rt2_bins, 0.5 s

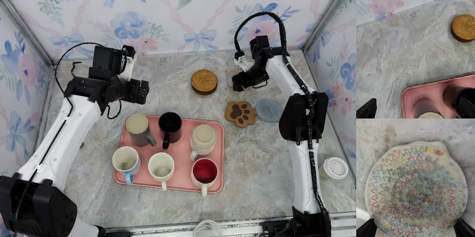R 565 -256 15, 25 10 -96, 39 -92 0, 91. L 437 176 222, 59 -21 -78, -34 -94 0, 93. Camera -1 58 834, 46 -3 -89, -7 -100 0

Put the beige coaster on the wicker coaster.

0 124 126 145 128 128 128 36 128 128 128 128 128 128 0
